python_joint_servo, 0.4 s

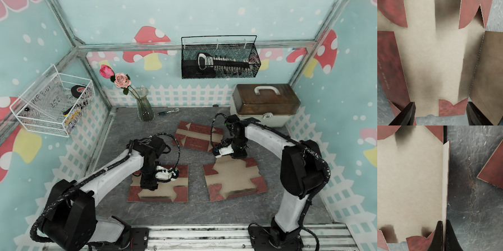R joints 20 110 82 -62 0 -80, 334 -185 61, -1 -1 -100, 99 16 -1, 1. L joints -27 85 57 -64 0 64, 204 197 78, -5 1 -100, -100 1 5, 62. Camera -52 41 797, 62 0 -78, -1 -100 0
right.servo_j([0.357, 1.928, 1.437, -1.086, 0.007, -1.390])
right.gripper.move(0.001)
left.servo_j([-0.473, 1.483, 0.994, -1.123, 0.008, 1.124])
left.gripper.move(0.062)

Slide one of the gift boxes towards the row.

right.servo_j([0.357, 1.933, 1.436, -1.098, -0.005, -1.387])
right.gripper.move(0.000)
left.servo_j([-0.448, 1.488, 1.054, -1.138, -0.013, 1.155])
